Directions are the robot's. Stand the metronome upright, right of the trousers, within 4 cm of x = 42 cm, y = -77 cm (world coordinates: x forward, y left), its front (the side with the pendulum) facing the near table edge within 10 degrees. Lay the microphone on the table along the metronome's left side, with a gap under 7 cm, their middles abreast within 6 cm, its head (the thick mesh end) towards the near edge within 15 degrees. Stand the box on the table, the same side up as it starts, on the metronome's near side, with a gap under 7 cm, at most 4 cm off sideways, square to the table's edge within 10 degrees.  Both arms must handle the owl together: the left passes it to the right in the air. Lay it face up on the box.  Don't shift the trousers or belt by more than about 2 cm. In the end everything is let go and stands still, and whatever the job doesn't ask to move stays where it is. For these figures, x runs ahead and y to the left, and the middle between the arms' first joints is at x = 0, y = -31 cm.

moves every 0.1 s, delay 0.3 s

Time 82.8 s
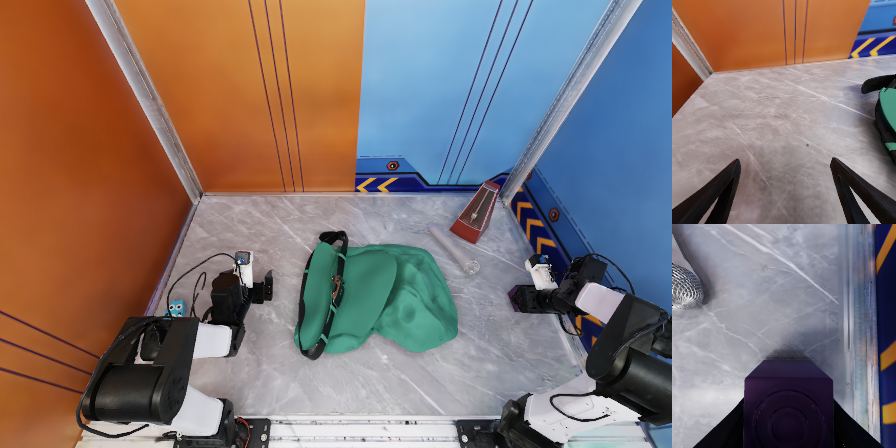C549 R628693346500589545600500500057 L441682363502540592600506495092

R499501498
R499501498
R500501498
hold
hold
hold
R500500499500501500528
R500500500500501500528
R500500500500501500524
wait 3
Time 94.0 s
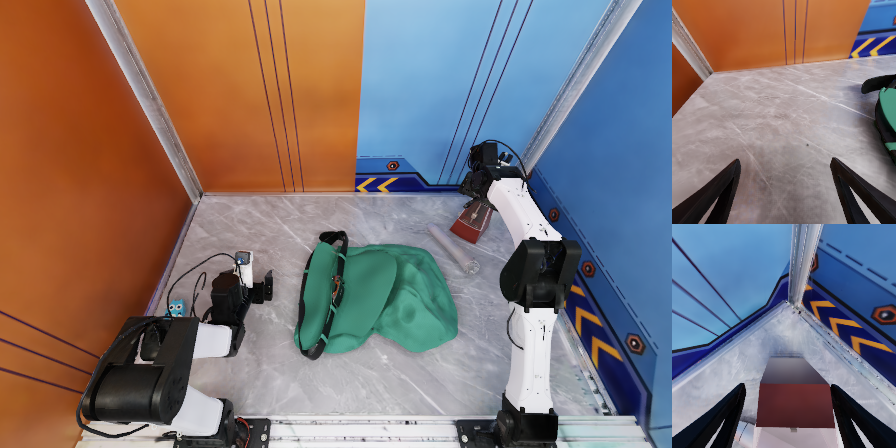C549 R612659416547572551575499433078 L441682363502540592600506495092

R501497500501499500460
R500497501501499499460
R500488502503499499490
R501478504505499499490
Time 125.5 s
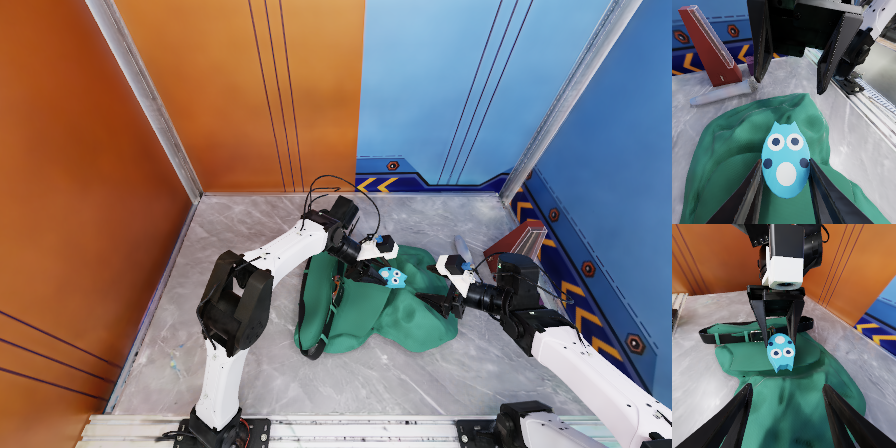C549 R549654336421537549548489587073 L532662345581552474470500405044

L502496498
L502497499
L501498499
hold
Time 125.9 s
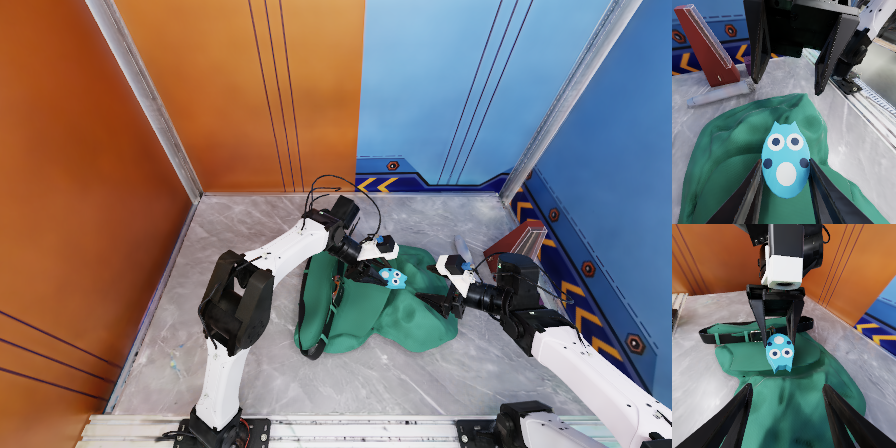C549 R549654336421537549548489587073 L532661345581552473469500405044

hold
hold
hold
R494502502498497500500
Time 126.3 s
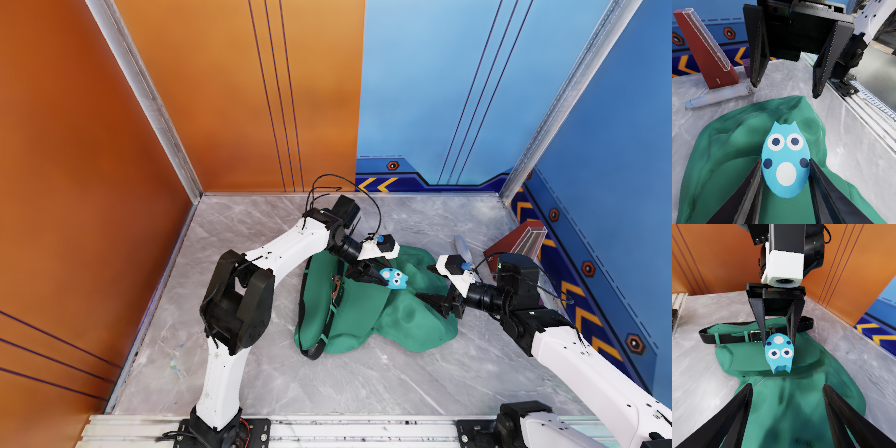C549 R549654336421537549548489587073 L532661344581551472468499405044

R487506505496495500500
R480507507495493500500
R479501510497493500500
R480495512499493501500
R484493512500495501500
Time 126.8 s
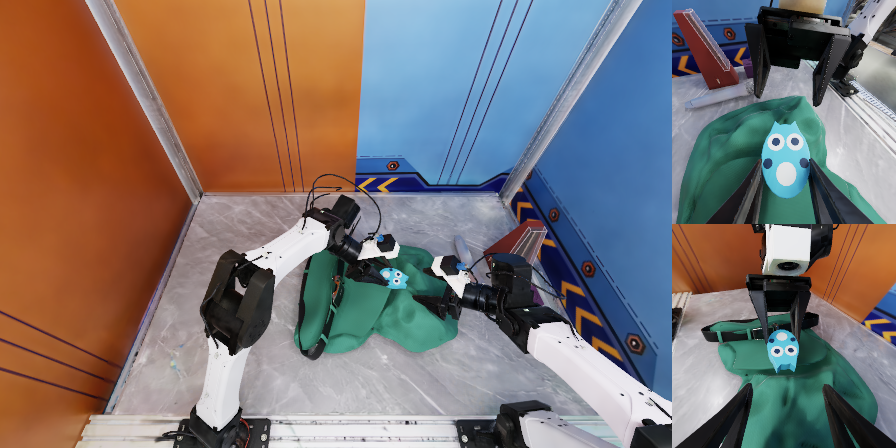C549 R547658336420540544546494589073 L532661344581551471468499405044

R486493510501495501500
R491490508502497502500
R492489508502497502500
R492490507502497502500
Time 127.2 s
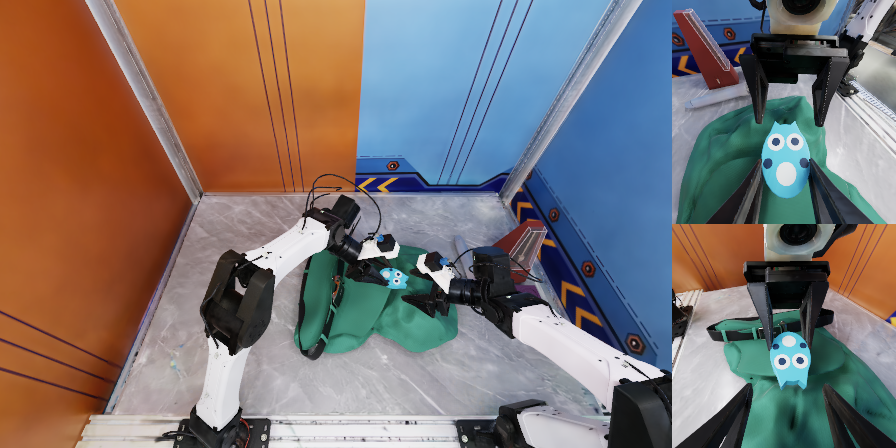C549 R541662338417544536540500592073 L532661344581551471468499405044

R489490507502496502500
R489492507501496502500
R489491507501496502500
R492490506502497502500
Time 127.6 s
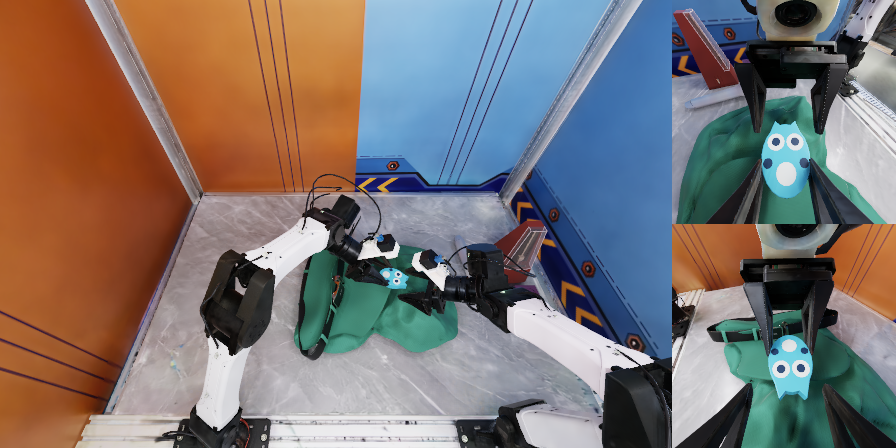C549 R539662339417545533538501593073 L532661344581551471468499405044

R494489505503497503500
R496489504503498503500
R496489504503498503500
R496488504503498503500
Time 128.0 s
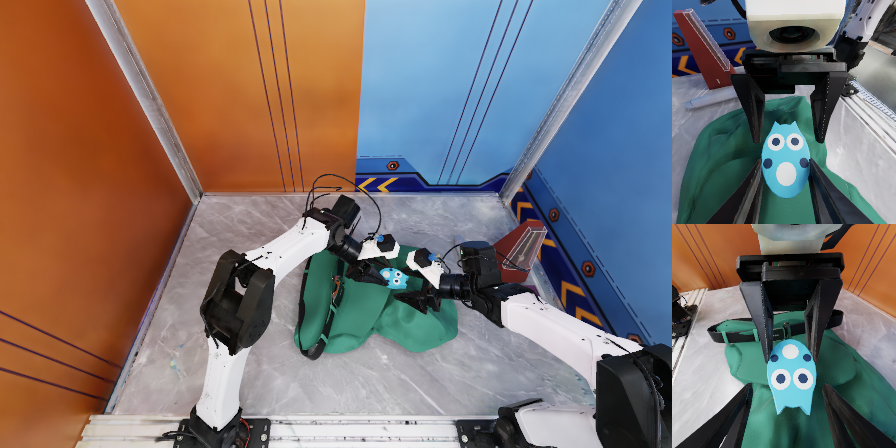C549 R537663340416545531536503593073 L532661344581551471468499405044

R496488504503498503500
R497490504502499502500
R498492502
R499496501
hold
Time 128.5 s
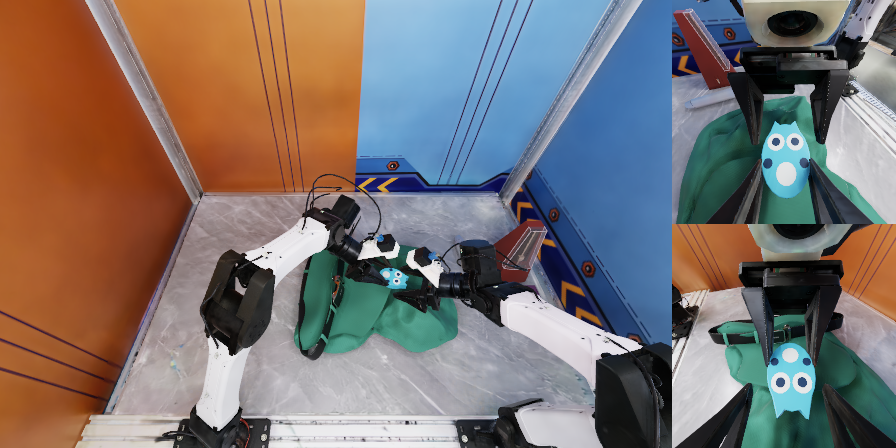C549 R537662340415544530534502594073 L532661344581551471468499405044

hold
hold
hold
R500500500500500500460
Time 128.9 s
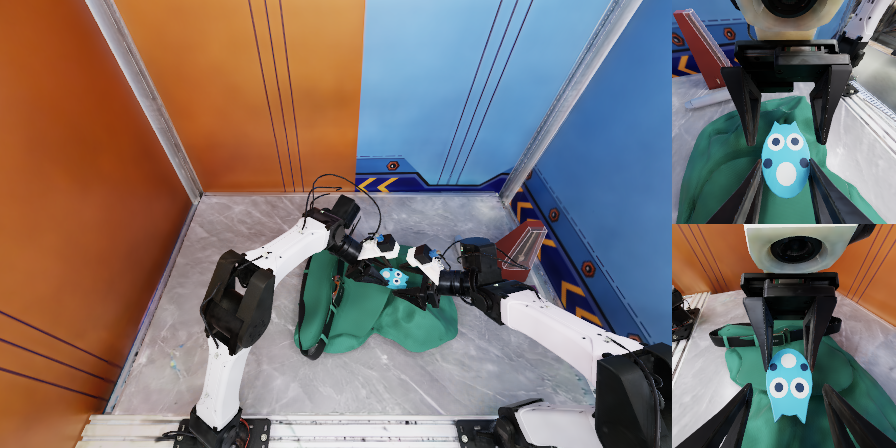C549 R536660341415543530534501594073 L532661344581551471468499405044

R500501500500500500460
R500501500500500500460
R500501499500499500460
R500501499500500500460
R500501499500500500460
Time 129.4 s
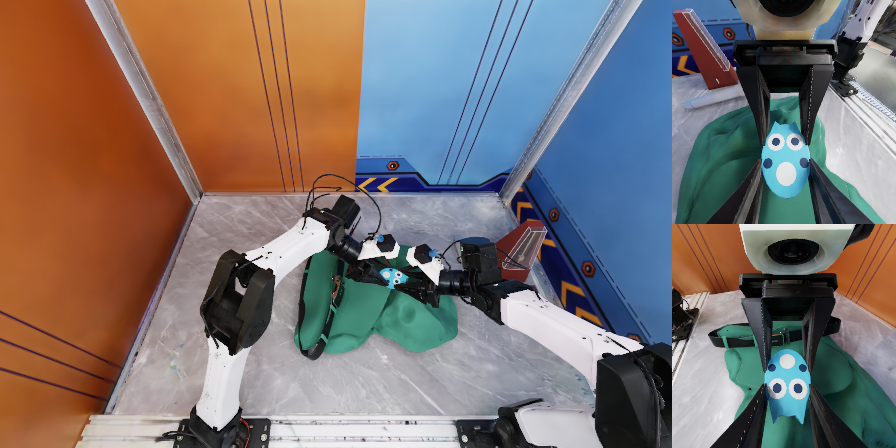C549 R536660341415543531534501594042 L532661344581551471468498405044

L500500501500499500532
L500501501500499500532
L500501500500500500528
L499501499
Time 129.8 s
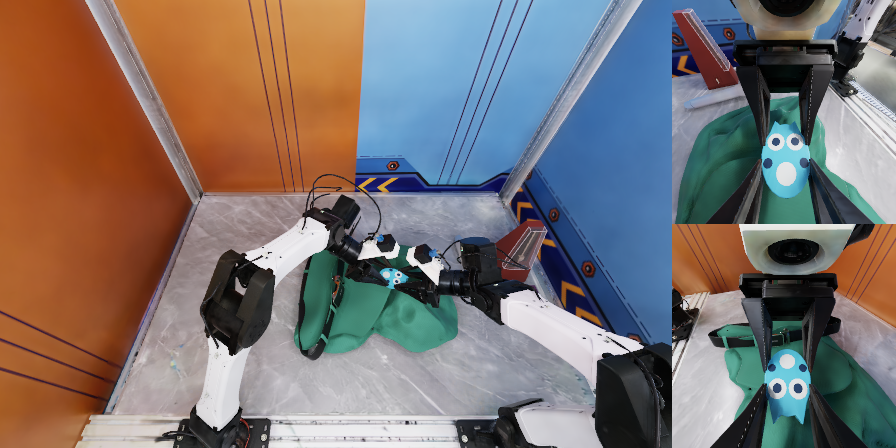C549 R536660341415543531534501594042 L532661344581551471468498405045

L499502498
L499502498
L499501498
R509499497 L493499500
